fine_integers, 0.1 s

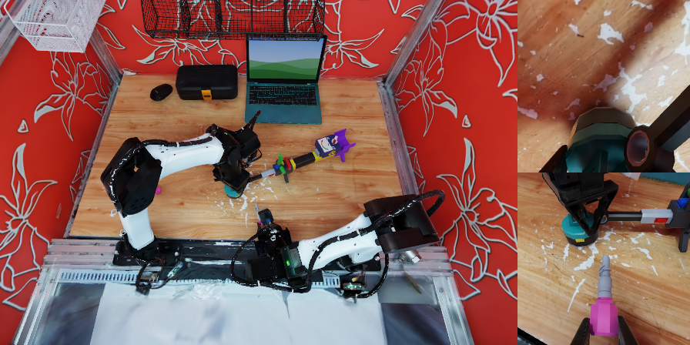R 82 -48 66, 79 33 -51, 39 -92 2, 21. L 224 50 40, -2 -5 -100, -59 -81 5, 62. Camera -154 -33 869, 46 0 -89, 2 -100 1
8233,-4761,6634,-25291,-5312,-14438,2066,22398,4990,3956,29374,-9609,-16,6171

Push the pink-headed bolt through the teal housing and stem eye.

8220,-4695,6787,-25254,-5317,-14431,1634,22093,5184,3677,29846,-9608,-386,5040
